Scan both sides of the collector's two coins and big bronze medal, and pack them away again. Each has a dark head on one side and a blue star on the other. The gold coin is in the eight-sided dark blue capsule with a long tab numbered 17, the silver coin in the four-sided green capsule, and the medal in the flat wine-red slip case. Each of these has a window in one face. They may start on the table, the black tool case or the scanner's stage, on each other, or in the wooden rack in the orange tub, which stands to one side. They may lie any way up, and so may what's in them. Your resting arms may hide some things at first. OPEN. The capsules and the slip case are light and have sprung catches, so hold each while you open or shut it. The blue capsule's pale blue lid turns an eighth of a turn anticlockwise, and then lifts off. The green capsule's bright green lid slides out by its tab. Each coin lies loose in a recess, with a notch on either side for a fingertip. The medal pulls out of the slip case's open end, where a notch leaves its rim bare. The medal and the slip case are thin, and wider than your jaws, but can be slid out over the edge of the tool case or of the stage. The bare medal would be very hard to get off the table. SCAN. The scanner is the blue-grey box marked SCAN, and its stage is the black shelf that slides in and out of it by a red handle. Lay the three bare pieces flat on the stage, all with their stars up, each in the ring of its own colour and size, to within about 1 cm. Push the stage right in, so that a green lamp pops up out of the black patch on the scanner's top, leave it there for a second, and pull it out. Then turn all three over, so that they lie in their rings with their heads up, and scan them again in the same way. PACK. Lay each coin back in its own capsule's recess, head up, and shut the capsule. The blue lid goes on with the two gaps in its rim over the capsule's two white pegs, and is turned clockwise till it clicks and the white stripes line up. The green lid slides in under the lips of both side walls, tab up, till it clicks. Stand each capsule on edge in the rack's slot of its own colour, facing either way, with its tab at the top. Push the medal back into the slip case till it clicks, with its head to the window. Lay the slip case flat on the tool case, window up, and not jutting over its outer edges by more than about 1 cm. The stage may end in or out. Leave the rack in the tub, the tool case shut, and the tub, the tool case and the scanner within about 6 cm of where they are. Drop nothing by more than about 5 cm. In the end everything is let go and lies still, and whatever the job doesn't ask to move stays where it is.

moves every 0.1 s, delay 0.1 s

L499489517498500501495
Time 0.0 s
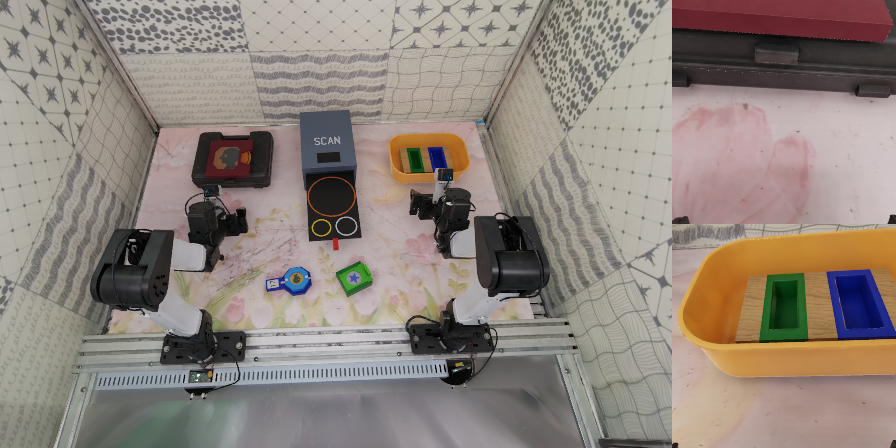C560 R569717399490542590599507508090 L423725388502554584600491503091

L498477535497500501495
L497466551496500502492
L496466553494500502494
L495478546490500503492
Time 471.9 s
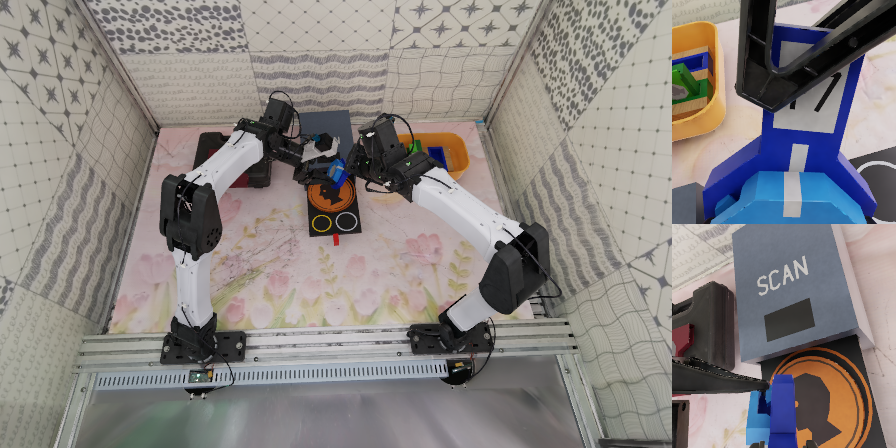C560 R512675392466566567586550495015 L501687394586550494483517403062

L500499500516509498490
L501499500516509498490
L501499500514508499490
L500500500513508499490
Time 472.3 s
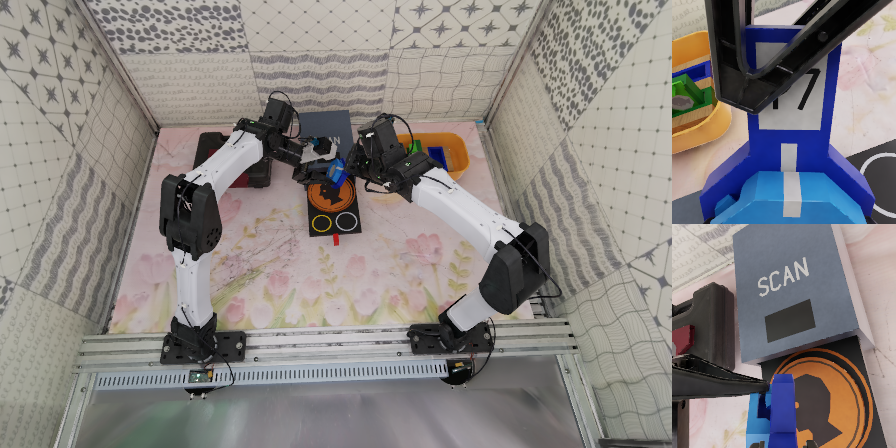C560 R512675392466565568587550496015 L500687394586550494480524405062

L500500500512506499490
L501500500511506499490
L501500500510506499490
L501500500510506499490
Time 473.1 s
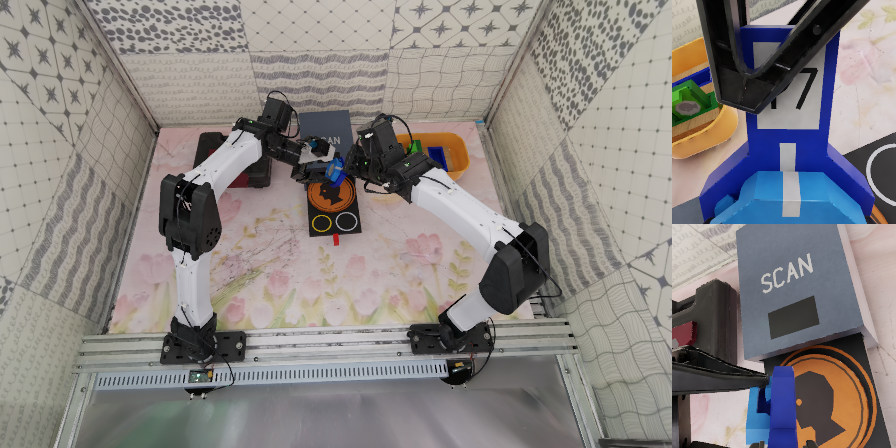C560 R511675391465566567586550496015 L500687395586550495477531408062

R502500501 L502500498504503500490
R502499501 L502500498502502500490
R502499502 L502500497
R503499502 L502500497
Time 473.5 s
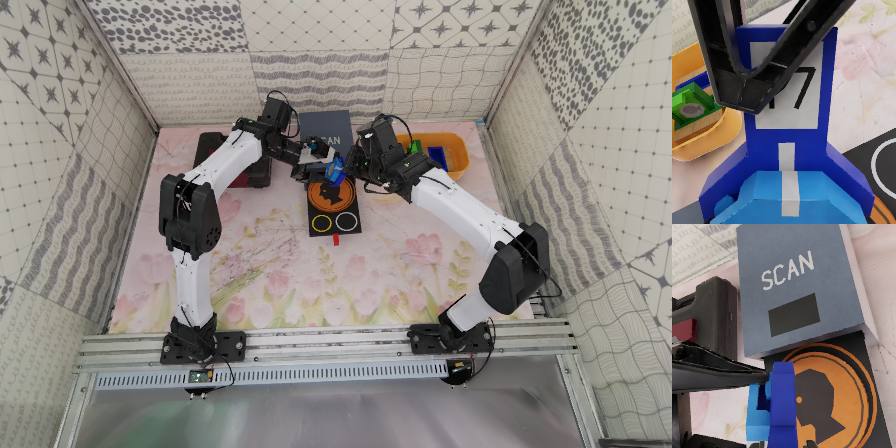C560 R511675391464566566586550497015 L500687395586550495476534409062

R503499502 L502500497
R503499502 L502500497497499500490
R503499502 L502500497493497501490
R503499502 L502500497493497501519
R503499502 L502500497493497501519
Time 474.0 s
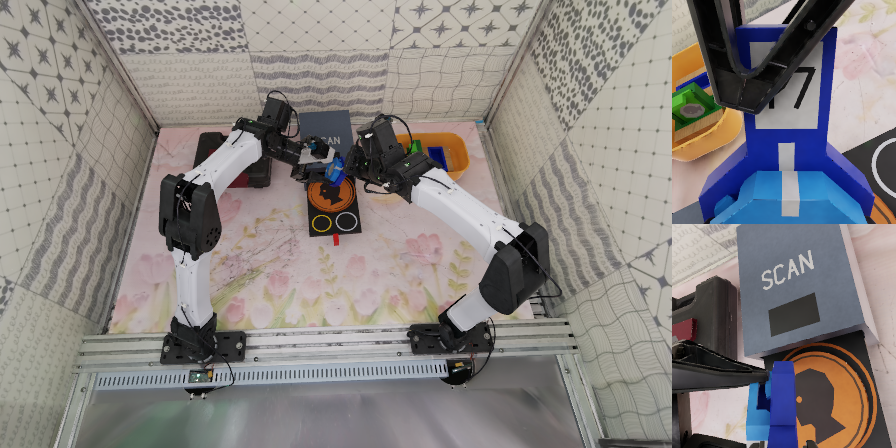C560 R511675391464566566586550497015 L500687395586550495475534409066

R502499501 L502500497493497501514
R498501498 L500500499492496501500
R498501497 L499500499491496501500
R498501497 L499500499491495501500
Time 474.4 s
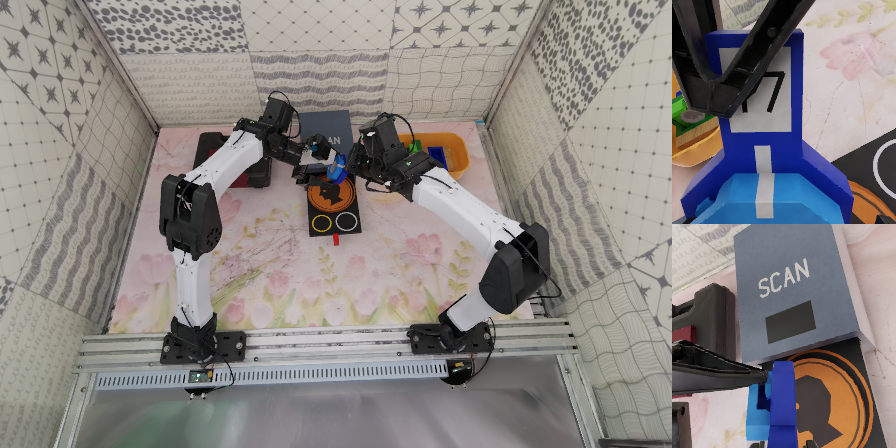C560 R512675393465565567586550496015 L501686394586550495474536411080

R498501498 L492496500491495501500
L486493502492495501500
L481490503493496501500
L483490502494497500500
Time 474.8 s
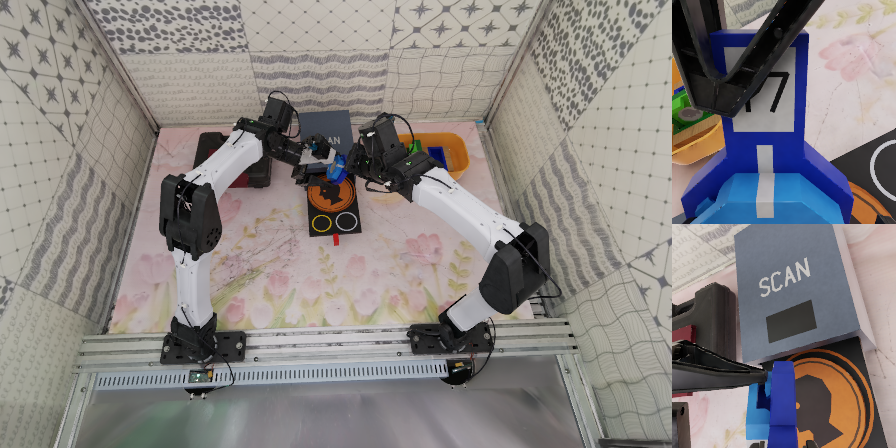C560 R512675392465565568586550496015 L499685394586551494475533409080

L483490502495497500500
L485492501496497500500
R499502498 L488490501497498499500
R499502498 L488487503498498499500
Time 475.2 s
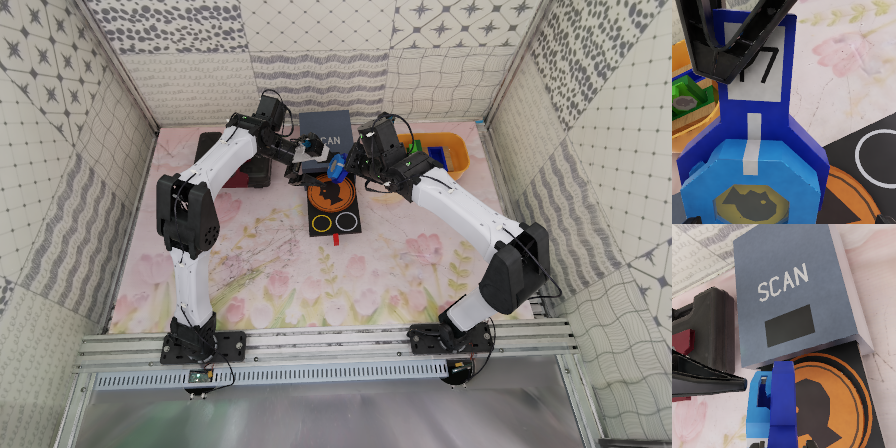C560 R512675393466565569587550495015 L496686394585552493475529408080

R499502498 L488485504499498498500
R499502498 L488486504499498498500
R498502497 L489490503498498499500
R498502497 L492491502498498499500
